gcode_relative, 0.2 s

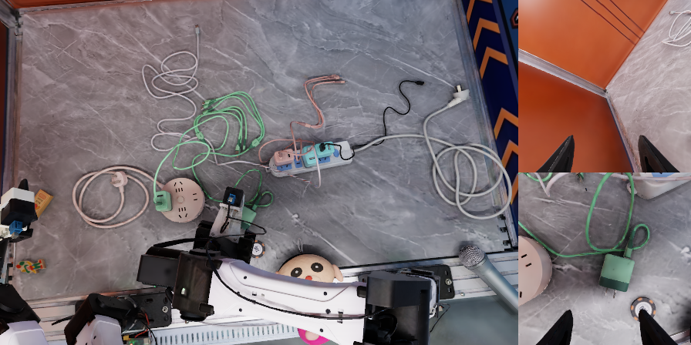R 150 59 84, 38 -14 -91, -32 -95 1, 60. L 261 414 233, 97 -3 -22, -20 -55 -81, 59. Camera 139 5 768, 18 -2 -98, -9 -100 0

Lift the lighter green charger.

T1 G91 G1 X-0.2 Y-1.2 Z-4.0 A-0.1 B-0.1 C-2.6 S59.6
T2 G91 G1 X0.0 Y0.0 Z0.0 A0.0 B0.0 C0.0 S60.1
